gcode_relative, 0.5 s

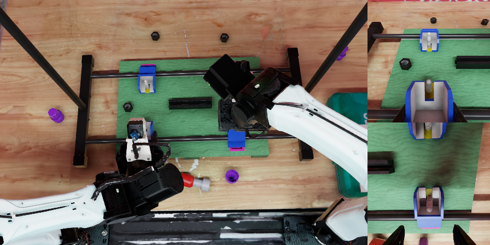R 246 -104 103, 17 1 -99, -1 -100 -1, 57. L 216 118 81, 88 1 -48, 1 -100 0, 42. Camera -7 3 846, 32 3 -95, -1 -100 -3

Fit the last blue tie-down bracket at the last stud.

T1 G91 G1 X0.0 Y0.0 Z0.0 A0.0 B0.0 C0.0 S57.0
T2 G91 G1 X12.6 Y0.0 Z-7.5 A-0.8 B18.1 C0.4 S29.4
